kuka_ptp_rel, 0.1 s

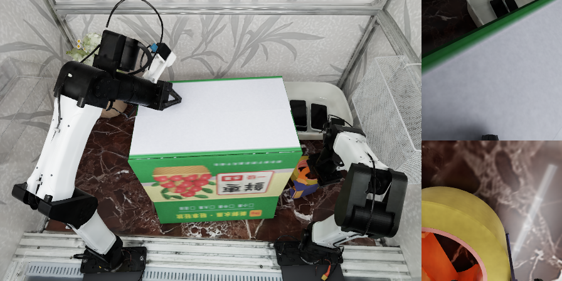R joints -16 86 55 -60 3 62, 223 -376 72, -4 -5 -100, -98 -20 5, 55. L joints -28 97 131 -80 23 -7, 310 68 401, 38 -64 -67, -58 -73 36, 0. Camera -143 -19 878, 56 1 -83, -3 -100 -3

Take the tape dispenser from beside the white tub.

R: PTP_REL {A1 -0.01, A2 0.08, A3 -0.38, A4 0.70, A5 -0.03, A6 -0.07}
R: GRIP(54.2)
